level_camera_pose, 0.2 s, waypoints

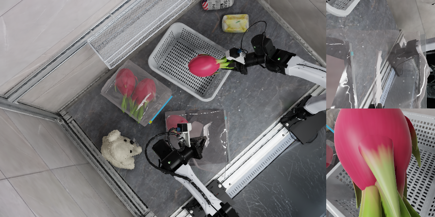R 267 1170 355, -86 51 -8, -1 14 99, 16. L 164 1126 36, 72 44 54, 57 -81 -11, 2. Camera 1351, 0 99 14, 100 0 0
R567793339414551492499514599016 L541781259572544554557419489002

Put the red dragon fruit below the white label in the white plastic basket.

R555799346415553497507516598009 L541781259572544554558419489000
